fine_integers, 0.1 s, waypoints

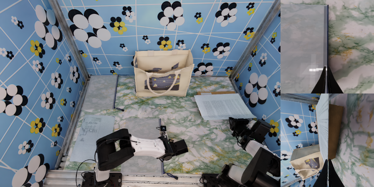R 302 -411 100, 88 6 -46, -46 -2 -89, 2. L 176 -13 26, 49 -1 -87, -1 -100 1, 5. Camera -120 77 893, 61 4 -79, 1 -100 -4
30217,-41073,10029,-15843,15039,-8934,172,17611,-1283,2557,30272,-188,8019,462

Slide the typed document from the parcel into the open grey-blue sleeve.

29536,-40891,13249,-16018,14362,-8859,0,17179,-1400,6975,29322,159,7226,0
